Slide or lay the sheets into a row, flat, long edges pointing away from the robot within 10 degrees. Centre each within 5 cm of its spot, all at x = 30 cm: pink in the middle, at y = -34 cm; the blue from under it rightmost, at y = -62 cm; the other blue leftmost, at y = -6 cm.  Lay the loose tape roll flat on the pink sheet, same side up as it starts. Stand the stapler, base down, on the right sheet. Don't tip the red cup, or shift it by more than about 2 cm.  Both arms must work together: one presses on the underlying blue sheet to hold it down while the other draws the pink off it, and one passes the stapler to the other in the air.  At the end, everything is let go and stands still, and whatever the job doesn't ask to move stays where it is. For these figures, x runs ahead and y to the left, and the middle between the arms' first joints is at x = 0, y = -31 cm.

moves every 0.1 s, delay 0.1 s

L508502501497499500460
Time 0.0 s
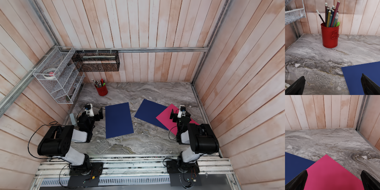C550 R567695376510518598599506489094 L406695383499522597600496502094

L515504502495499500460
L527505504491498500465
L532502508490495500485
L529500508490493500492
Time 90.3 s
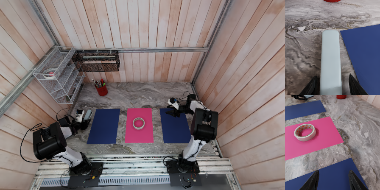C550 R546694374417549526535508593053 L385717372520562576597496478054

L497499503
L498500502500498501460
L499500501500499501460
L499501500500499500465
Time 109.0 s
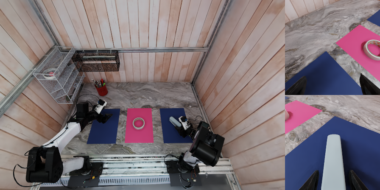C550 R564713352447549569581507558054 L437687372556557560574497433090

hold
R502490497
R503479495
R508463490
R513453486501501500500
R511452483499506502535
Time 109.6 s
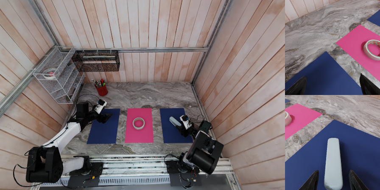C550 R567705351449550570583505556054 L437687372556557560574497433090

R502454481498510504535
R495462484497514506519
R497468489497518507500
R502479495496517506500
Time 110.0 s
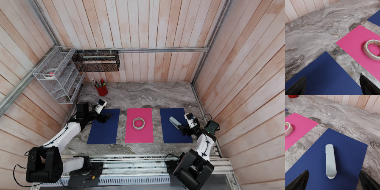C550 R569690347458548577588501547089 L437687372556557560574497433090

R503487497495515506500
R503496499495510505500
R502500500496506504500
R503500501497503503500
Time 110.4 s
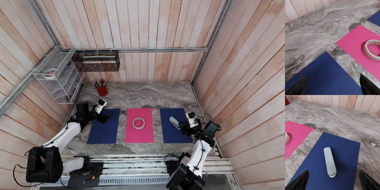C550 R569685346467548581593504535089 L437687372556557560574497433090

R502500501
R501499502
R502498502
R502497502
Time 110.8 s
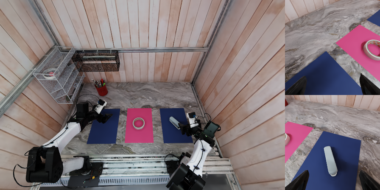C550 R569686346468549581594508533089 L437687372556557560574497433090

R501496502
R501496502
R501496502
R500498501
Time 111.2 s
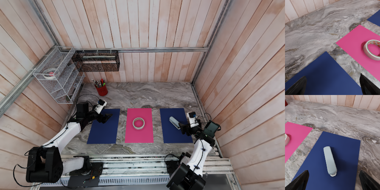C550 R570685346468549581594508533089 L437687372556557560574497433090

hold
hold
hold
hold
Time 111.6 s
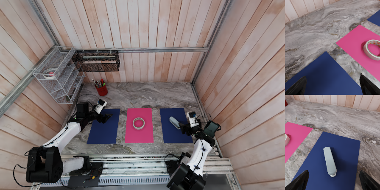C550 R570685347468549581594508533089 L437687372556557560574497433090

hold
hold
hold
hold
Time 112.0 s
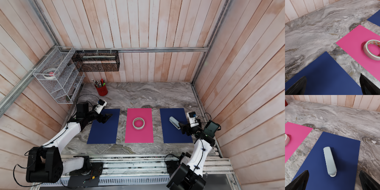C550 R569685347468549581594508533089 L437687372556557560574497433090

hold
hold
hold
hold
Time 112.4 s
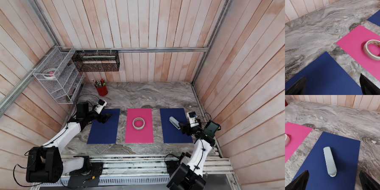C550 R569685347468549581594508533089 L437687372556557560574497433090

done
